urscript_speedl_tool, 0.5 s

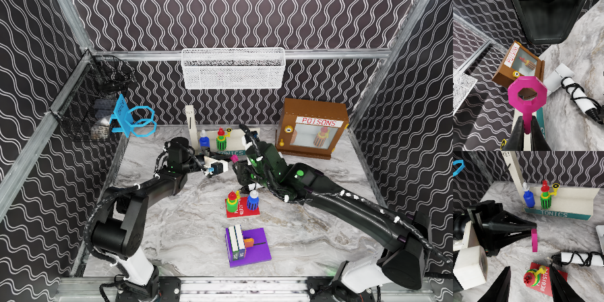R 44 621 433, -43 62 66, 90 22 37, 43. L 2 673 504, 94 16 31, 8 77 -63, 8. Camera 888, -1 78 62, 100 1 0

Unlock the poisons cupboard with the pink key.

speedl(in_tool([0.001, 0.000, 0.001, -0.01, 0.01, -0.01]), a=5) # right
rq_move(140) # right
speedl(in_tool([0.000, 0.000, 0.000, 0.00, 0.00, 0.00]), a=5) # left
rq_move(255) # left
